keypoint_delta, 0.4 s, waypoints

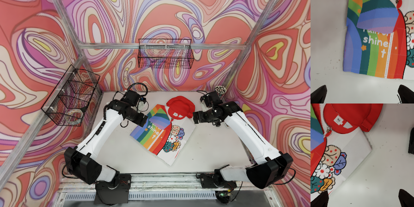R 282 647 420, -4 92 40, 100 0 9, 92. L -100 647 420, 20 91 35, 87 0 -49, 92. Camera 878, 0 77 64, 100 0 0

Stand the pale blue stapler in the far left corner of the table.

R541518530507506481494506485 L513521484510485516531488519
